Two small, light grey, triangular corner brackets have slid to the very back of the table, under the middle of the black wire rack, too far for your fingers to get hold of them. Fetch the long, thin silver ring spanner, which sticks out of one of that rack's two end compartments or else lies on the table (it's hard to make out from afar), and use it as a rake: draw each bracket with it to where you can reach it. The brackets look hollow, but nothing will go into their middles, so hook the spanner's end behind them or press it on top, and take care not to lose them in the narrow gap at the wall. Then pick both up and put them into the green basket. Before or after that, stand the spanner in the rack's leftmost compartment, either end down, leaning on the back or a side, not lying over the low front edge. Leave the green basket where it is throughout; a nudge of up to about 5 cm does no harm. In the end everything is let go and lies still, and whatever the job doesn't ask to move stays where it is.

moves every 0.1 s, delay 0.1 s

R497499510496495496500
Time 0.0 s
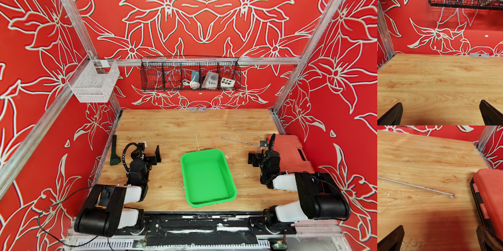C550 R599705373512548587599486494093 L447685369499514599600495502093

R493497520492490493500
R488494537486481487500
R482492548480474483500
R478500546475468481500
R476509538471465481500
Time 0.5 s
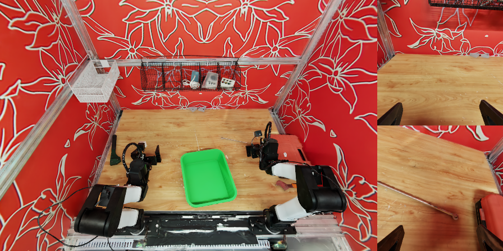C550 R596700387505555583596474512093 L447685369499514599600495502093

R475520525468462482500
R474524517467460484500
R473525508469457487495
R472524502470456489495
R471523494471454493467
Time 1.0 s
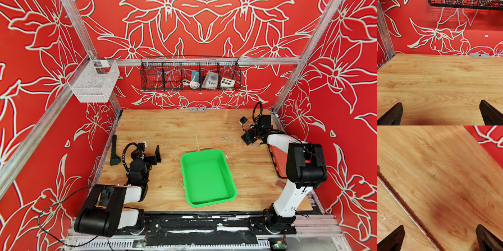C550 R588701404487578561572465560090 L447685369499514599600495502093

R470522489472454496470
R473519483475459499463
R476517478478465501478
R481514475483476502488
R485510477488485503500
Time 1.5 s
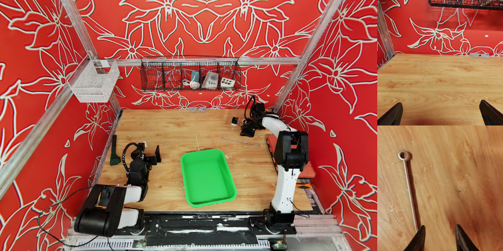C550 R582706408473591531534479592038 L447685369499514599600495502093

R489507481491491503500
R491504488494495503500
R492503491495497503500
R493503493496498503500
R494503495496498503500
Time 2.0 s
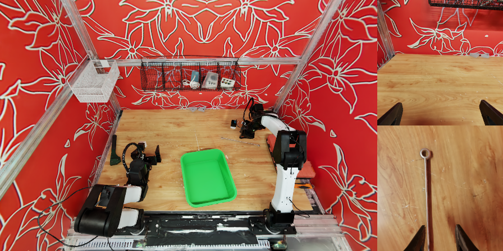C550 R580707404470593522526485595038 L447685369499514599600495502093

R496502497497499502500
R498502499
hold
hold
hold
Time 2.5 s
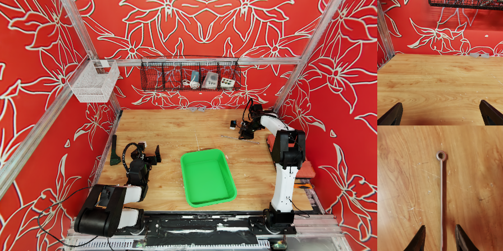C550 R578708403467593519525489596038 L447685369499514599600495502093

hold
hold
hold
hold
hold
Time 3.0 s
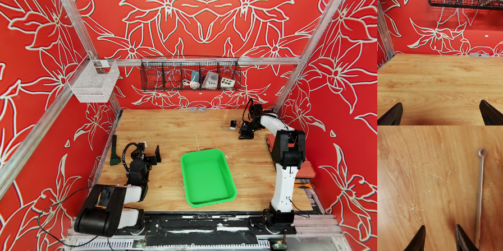C550 R578708403467593519525489596038 L447685369499514599600495502093

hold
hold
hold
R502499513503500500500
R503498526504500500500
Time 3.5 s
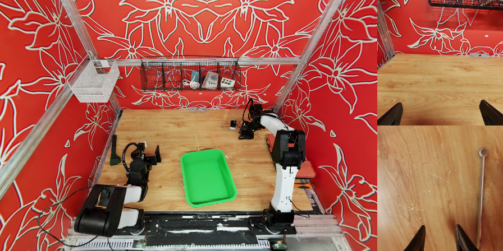C550 R578708403467593519525489596038 L447685369499514599600495502093

R504498536506500500500
R505499534505501501500
R506500526503501501500
R505499520502500501500
R504499512
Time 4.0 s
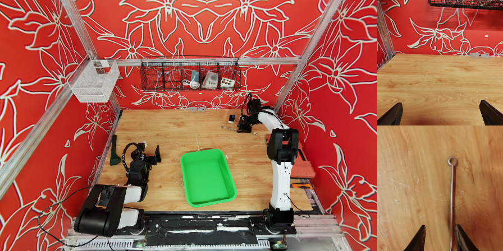C550 R578707417467591527525481595038 L447685369499514599600495502093

R504500508
R505501506500500501500
R505501508
R506502507
R506501507500501501500
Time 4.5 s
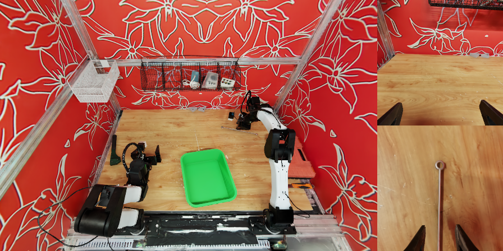C550 R578707422467590529524479595038 L447685369499514599600495502093

R506501506
R506501505500501501500
R506500505
R506502501
R505501499
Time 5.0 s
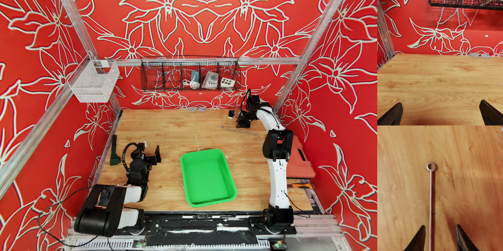C550 R578706426466589530524477594038 L447685369499514599600495502093

R505502499
R505502499
R505501499
R505501499
R503501499
hold
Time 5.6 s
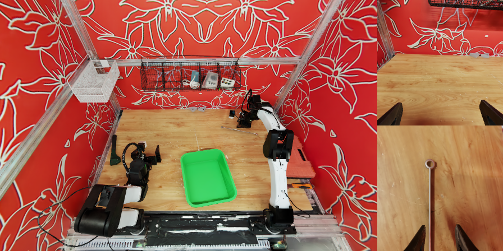C550 R580706425466589530526478594038 L447685369499514599600495502093

hold
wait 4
R500508497497500500495
R501515494494500500495
R501521493492501500495
R502520494492501500500
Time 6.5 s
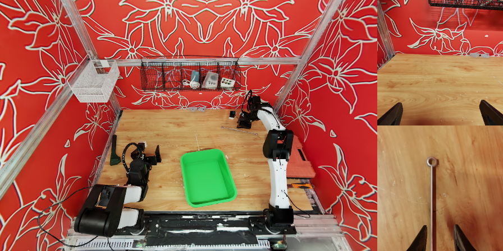C550 R580709425466590527525481595033 L447685369499514599600495502093

R502514495494501500500
R502507498497501500500
R502504499
R503503501
R503505501
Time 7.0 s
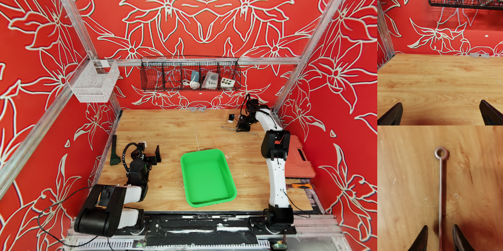C550 R580715423466592521525487596032 L447685369499514599600495502093

R502508501
R502510501
R502507501
R502503502
R503501503
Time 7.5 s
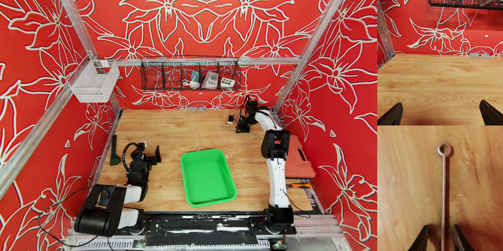C550 R580718422466592520525488596032 L447685369499514599600495502093

R503501503
R503501502
R502501501
R502501501
R502501501
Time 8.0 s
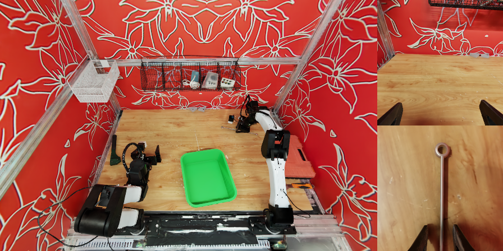C550 R580718423465591521526488596032 L447685369499514599600495502093

R502501501
R502501501
R502501501
R502501501
R502501501
hold
R501501501500500499478
R501502501500500499478
R501501500500500499479
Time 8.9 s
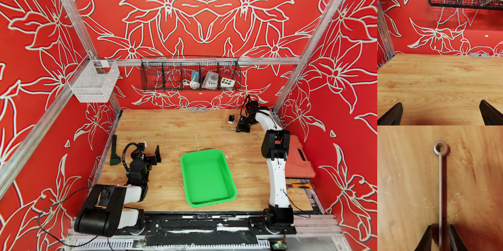C550 R581718423466592522527487596016 L447685369499514599600495502093

R498501498499499501490
R497500498
R498500498
R498500498
R498478503504499501498
R498455508509499501498
R498444511512499501498
R498435515515500501498
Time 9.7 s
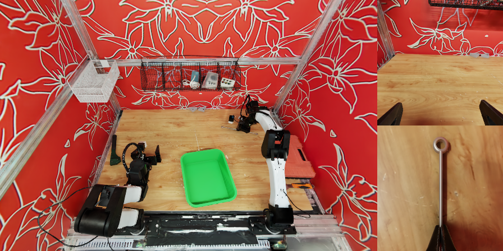C550 R581718423467592522527486595004 L447685369499514599600495502093

R498437516515499501498
R499442517514499501498
R499451514512499501498
R498461508509499501498
R497470503506499501498
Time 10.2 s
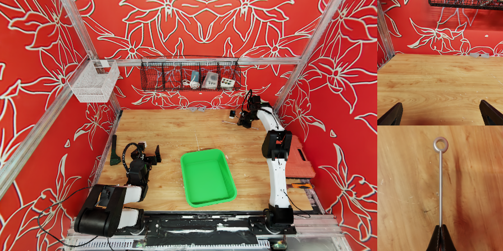C550 R581709428468590530527478594004 L447685369499514599600495502093

R497471502506499501498
R498471503506499501498
R498471503506500501498
R498471503506500501498
R498475502505499501498
R499485501503499501498
R499498500
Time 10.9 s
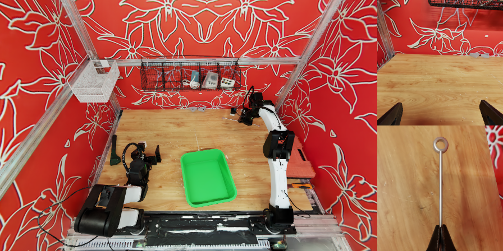C550 R581701429467588535526473592004 L447685369499514599600495502093

R499506500
R499507500
R499506501
R500506501
R500507501
